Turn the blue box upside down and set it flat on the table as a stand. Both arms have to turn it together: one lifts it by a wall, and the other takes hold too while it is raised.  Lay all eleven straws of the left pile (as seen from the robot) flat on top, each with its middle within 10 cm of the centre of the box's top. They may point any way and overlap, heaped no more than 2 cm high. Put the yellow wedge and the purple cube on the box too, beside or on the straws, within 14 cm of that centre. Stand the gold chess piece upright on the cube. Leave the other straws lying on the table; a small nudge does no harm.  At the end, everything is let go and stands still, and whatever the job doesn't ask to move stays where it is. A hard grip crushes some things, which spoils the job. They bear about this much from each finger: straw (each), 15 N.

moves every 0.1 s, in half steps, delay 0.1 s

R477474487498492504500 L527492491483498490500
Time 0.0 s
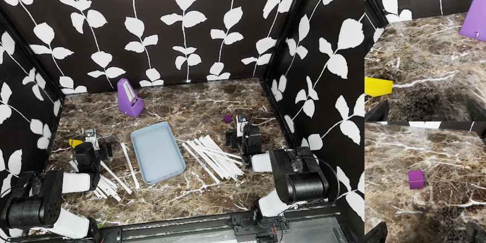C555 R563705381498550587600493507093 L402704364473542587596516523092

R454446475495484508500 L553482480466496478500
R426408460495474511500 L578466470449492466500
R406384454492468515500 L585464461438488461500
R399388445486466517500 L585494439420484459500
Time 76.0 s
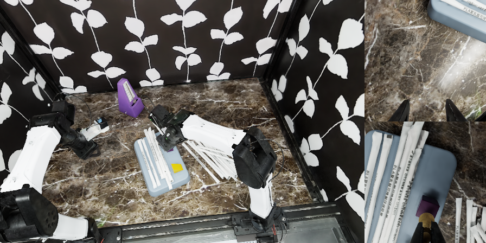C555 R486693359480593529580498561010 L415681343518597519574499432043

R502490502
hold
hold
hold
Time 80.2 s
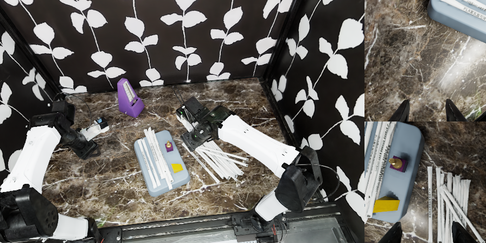C555 R511677353480593532581498559059 L415681343518597519574499432043

R502496496
hold
hold
hold
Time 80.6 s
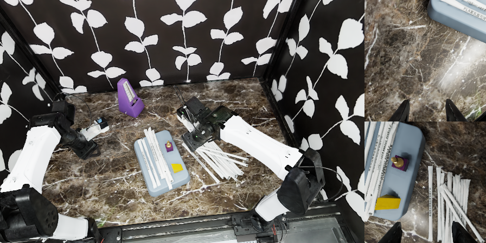C555 R511676352479592532580498560059 L415681343518597519574499432043

hold
hold
hold
hold
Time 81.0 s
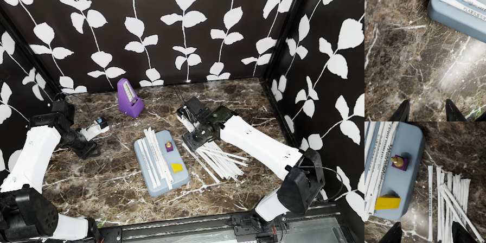C555 R511676352479592532580498560059 L415681343518597519574499432043

hold
hold
hold
hold
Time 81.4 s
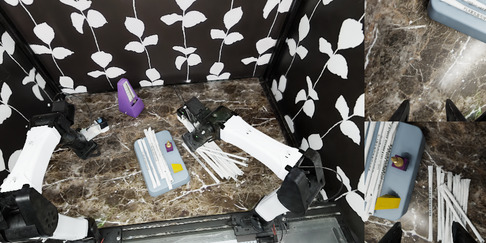C555 R511676352479592532580498560059 L415681343518597519574499432043

hold
hold
hold
hold
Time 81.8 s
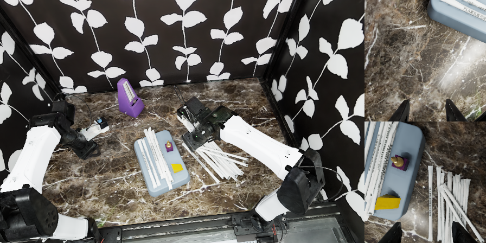C555 R511676352479592532580498560059 L415681343518597519574499432043

done
